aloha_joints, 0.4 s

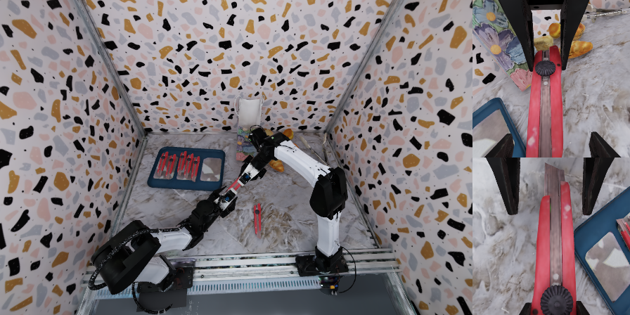R joints 29 116 107 -69 -31 -110, 337 -20 158, -9 53 -84, 63 69 36, 33. L joints -46 82 18 51 -7 21, 277 46 136, 76 -61 -21, -65 -67 -37, 62. Camera -113 73 882, 61 -8 -79, -9 -100 3
[-0.804, 1.425, 0.315, 0.889, -0.124, 0.368, 0.63, 0.504, 2.033, 1.862, -1.200, -0.533, -1.917, 0.34]

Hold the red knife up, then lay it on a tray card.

[-0.774, 1.390, 0.352, 0.795, -0.076, 0.381, 0.64, 0.504, 2.033, 1.862, -1.200, -0.533, -1.917, 0.00]
